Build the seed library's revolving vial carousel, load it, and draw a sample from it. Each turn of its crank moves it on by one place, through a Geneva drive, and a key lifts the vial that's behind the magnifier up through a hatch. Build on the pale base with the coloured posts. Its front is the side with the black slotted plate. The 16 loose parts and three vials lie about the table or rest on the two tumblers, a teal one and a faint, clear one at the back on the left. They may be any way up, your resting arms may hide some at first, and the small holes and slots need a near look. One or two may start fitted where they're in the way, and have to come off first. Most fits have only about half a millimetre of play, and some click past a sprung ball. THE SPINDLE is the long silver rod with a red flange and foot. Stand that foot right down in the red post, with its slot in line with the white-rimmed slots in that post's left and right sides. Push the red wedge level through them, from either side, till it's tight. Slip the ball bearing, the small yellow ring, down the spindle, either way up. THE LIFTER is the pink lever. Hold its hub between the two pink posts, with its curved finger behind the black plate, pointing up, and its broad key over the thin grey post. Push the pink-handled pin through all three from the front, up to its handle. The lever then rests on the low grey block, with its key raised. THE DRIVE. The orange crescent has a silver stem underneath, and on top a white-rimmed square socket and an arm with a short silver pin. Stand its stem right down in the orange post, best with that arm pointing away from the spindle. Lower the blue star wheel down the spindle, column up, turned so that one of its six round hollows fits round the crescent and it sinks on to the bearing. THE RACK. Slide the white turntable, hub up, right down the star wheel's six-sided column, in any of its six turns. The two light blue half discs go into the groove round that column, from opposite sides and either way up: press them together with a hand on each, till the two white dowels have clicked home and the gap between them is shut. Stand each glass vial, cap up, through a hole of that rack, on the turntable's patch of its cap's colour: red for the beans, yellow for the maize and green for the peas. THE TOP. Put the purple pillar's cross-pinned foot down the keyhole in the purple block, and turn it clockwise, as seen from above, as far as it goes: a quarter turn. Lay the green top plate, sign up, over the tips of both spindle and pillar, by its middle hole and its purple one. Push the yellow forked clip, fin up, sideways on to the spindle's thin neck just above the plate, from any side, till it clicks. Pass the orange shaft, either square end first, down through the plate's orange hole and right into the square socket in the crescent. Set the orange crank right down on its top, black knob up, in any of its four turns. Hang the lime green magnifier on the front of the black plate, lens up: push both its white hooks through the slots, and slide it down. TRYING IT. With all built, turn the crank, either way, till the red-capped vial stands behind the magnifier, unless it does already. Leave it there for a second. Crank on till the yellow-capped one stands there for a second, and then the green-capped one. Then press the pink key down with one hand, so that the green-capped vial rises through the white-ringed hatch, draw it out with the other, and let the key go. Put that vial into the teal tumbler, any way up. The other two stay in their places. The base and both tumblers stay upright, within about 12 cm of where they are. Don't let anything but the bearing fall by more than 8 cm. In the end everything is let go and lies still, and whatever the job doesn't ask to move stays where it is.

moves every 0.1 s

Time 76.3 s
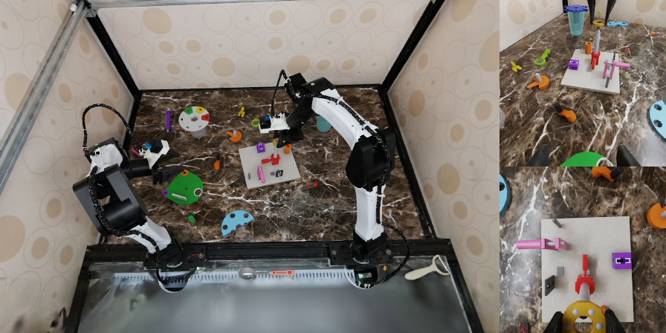C562 R519693376453587488481504598036 L439689354586537535538499408056

R498490501502500502490
R499491501
R500492501
R500494501
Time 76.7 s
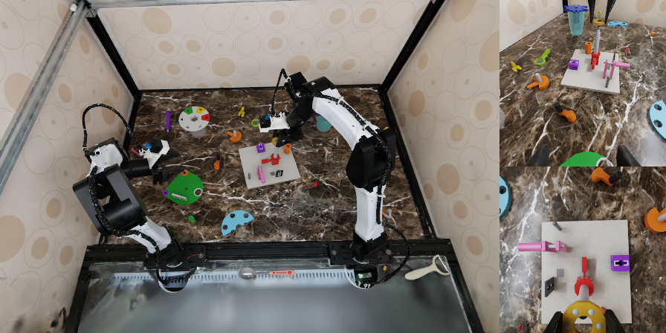C562 R518692376452587488480502598036 L439689354586537535538499408056

R500496501
hold
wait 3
R501504499501499500490
R501507499502498499490
